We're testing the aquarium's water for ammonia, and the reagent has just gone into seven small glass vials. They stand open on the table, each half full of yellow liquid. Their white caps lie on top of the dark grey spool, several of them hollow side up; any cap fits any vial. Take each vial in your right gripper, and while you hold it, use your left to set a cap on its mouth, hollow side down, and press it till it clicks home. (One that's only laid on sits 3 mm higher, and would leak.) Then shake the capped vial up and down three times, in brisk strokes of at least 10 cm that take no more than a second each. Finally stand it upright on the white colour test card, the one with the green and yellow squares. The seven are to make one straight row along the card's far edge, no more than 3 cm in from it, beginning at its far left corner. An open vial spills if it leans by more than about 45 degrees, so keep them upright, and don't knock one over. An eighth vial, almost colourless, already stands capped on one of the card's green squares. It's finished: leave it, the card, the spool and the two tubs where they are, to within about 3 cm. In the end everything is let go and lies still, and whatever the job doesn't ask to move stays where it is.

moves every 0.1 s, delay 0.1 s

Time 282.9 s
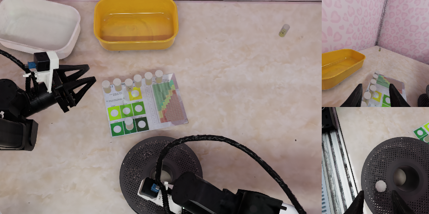C567 R504693271443580518532502595042 L461682346587497549547477415042

R500500508504507502500
R500501509504507503500
R498498511504506503500
R496495511505505504500
R495493511505505505500
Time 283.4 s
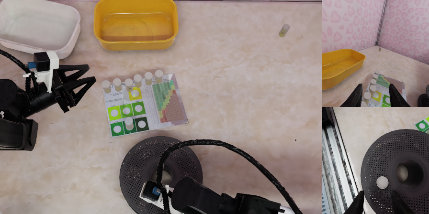C567 R505695270445581519534502594042 L461682346587497549547477415042

R495493511505505505500
R495493511505505505500
R495492511505505505500
R496492509504504504500
R497494506503503503500
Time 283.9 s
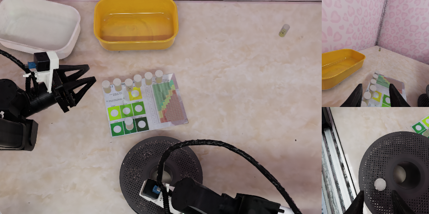C567 R504694272444580522536500593042 L461682346587497549547477415042

R498496504502502502500
R499497502
hold
hold
hold
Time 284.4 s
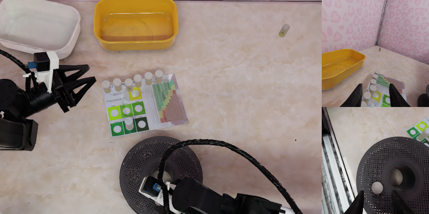C567 R504693273442578525538499592042 L461682346587497549547477415042

hold
R498506501
R496511502499500499500
R496515503
R497518503498500499500
R498515503
R498512502
R497510502
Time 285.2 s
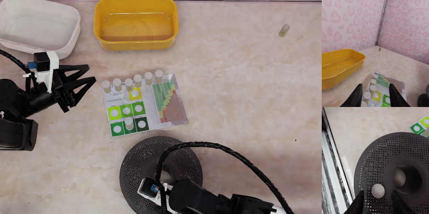C567 R503698273443579524538499592042 L461682346587497549547477415042

R498510502
R498509502
R499508502
R499505502
R499505501
